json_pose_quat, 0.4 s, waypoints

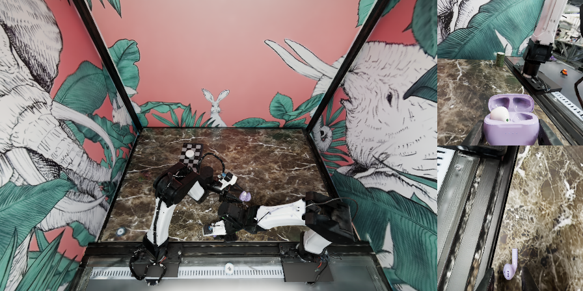R 67 64 32, -13 60 -79, 98 21 0, 25. L 209 -49 113, -38 -92 -1, -91 38 18, 49. Camera -121 62 880, 63 -1 -77, -1 -100 1
{"right": {"position": [0.067, 0.064, 0.032], "rotation": [0.250, -0.595, -0.736, -0.204], "gripper": 0.025}, "left": {"position": [0.209, -0.049, 0.113], "rotation": [0.618, 0.446, -0.553, 0.337], "gripper": 0.049}}

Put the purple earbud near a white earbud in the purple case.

{"right": {"position": [0.069, 0.063, 0.013], "rotation": [0.244, -0.607, -0.729, -0.198], "gripper": 0.026}, "left": {"gripper": 0.007}}
